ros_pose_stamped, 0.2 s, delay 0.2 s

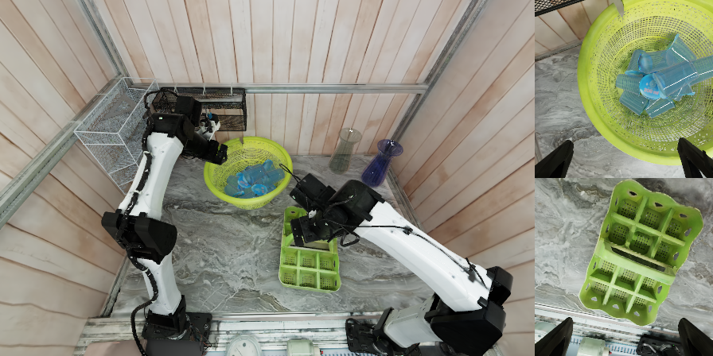R 222 -87 232, 24 6 -97, 28 -96 1, 94. L 460 246 287, 49 -14 -86, -28 -96 0, 94. Camera -51 28 799, 63 4 -77, 6 -100 0
right_pose: {position: {x: 0.2217, y: -0.0868, z: 0.2320}, orientation: {x: -0.982, y: -0.141, z: -0.122, w: 0.014}}
right_gripper: {position: 0.0938}
left_pose: {position: {x: 0.4603, y: 0.2464, z: 0.2866}, orientation: {x: 0.955, y: -0.138, z: 0.259, w: 0.037}}
left_gripper: {position: 0.0938}

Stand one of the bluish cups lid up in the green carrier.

left_pose: {position: {x: 0.4743, y: 0.2031, z: 0.2430}, orientation: {x: 0.963, y: -0.133, z: 0.231, w: 0.036}}
